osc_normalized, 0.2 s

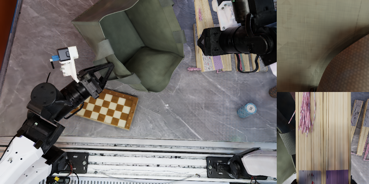R 328 -159 274, 46 26 -85, 25 -96 -16, 54. L 254 118 252, 71 -71 -3, -43 -46 77, 18. Camera -2 22 817, 31 2 -95, 3 -100 -1

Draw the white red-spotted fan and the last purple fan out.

[0.064, -0.109, -0.056, -0.040, 0.032, -0.046, 0.72, 0.000, 0.000, 0.000, 0.000, 0.000, 0.000, 1.00]
